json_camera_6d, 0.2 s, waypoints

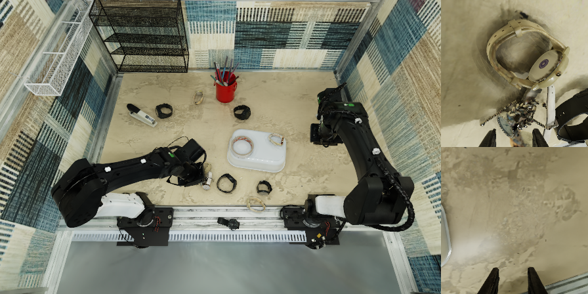R 369 -20 847, 24 29 93, 96 6 -27, 26. L -77 129 900, 36 40 85, 92 -31 -24, 31. Camera 892, 0 -47 -88
{"right": {"position": [0.369, -0.020, 0.847], "rotation": [0.136, -0.955, 0.264, 0.962, 0.063, -0.267], "gripper": 0.026}, "left": {"position": [-0.077, 0.129, 0.900], "rotation": [-0.170, -0.863, 0.476, 0.918, -0.314, -0.241], "gripper": 0.031}}

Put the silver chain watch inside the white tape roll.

{"right": {"position": [0.370, -0.021, 0.846], "rotation": [0.136, -0.955, 0.264, 0.962, 0.063, -0.267], "gripper": 0.026}, "left": {"position": [-0.077, 0.137, 0.911], "rotation": [-0.164, -0.868, 0.469, 0.925, -0.300, -0.232], "gripper": 0.031}}
